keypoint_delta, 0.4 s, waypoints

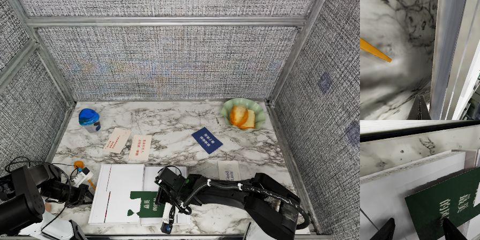R -61 841 272, -41 91 7, -89 -42 18, 64. L -350 857 287, 64 77 0, 77 -64 2, 0. Camera 888, 0 77 64, 100 0 0

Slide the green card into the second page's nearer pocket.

R498493503469493506484481497 L499499500501500500501500500
